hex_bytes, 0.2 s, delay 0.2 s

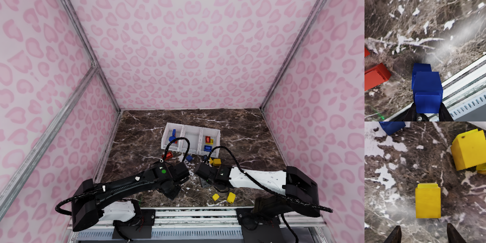R 119 836 292, -13 92 37, 96 3 27, 53. L -65 793 208, 7 100 1, 79 -5 -61, 24. Camera 889, -1 77 64, 100 1 0

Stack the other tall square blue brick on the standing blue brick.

7FD8028037F78028016878037FF7F47F580D801FFF
